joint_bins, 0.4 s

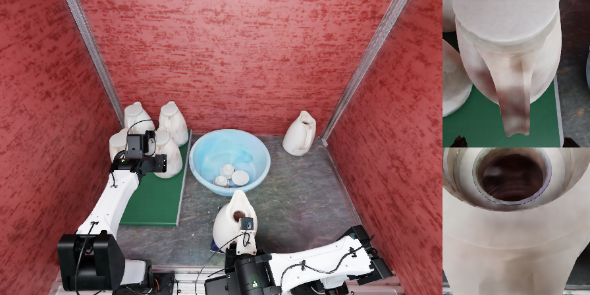R joints 99 96 88 -88 44 104, 69 -11 214, 70 3 -71, -1 -100 -5, 24. L joints 1 79 68 -36 2 2, 387 301 215, 68 -2 -73, -4 -100 -1, 67. Camera -125 66 867, 67 -3 -74, -2 -100 3

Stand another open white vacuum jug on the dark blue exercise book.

119 130 108 151 124 121 0 128 128 128 128 128 128 193
